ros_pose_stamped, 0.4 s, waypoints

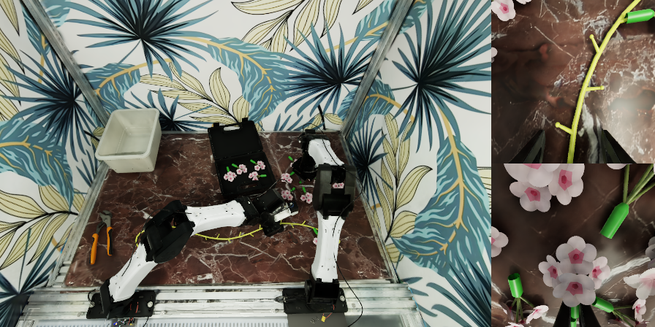R 448 -337 27, 1 -3 -100, -74 -68 1, 9. L 259 -215 14, 14 -54 -83, -96 -26 0, 55. Camera -99 -74 880, 60 -2 -80, -2 -100 1
right_pose: {position: {x: 0.4481, y: -0.3368, z: 0.0265}, orientation: {x: 0.915, y: -0.403, z: 0.010, w: 0.010}}
right_gripper: {position: 0.0092}
left_pose: {position: {x: 0.2588, y: -0.2152, z: 0.0141}, orientation: {x: 0.761, y: -0.580, z: 0.230, w: 0.177}}
left_gripper: {position: 0.0550}

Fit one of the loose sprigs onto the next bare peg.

right_pose: {position: {x: 0.4090, y: -0.3641, z: 0.0794}, orientation: {x: 0.918, y: -0.384, z: 0.093, w: -0.023}}
right_gripper: {position: 0.0020}
left_pose: {position: {x: 0.2568, y: -0.2110, z: 0.0155}, orientation: {x: 0.762, y: -0.583, z: 0.224, w: 0.173}}
left_gripper: {position: 0.0251}
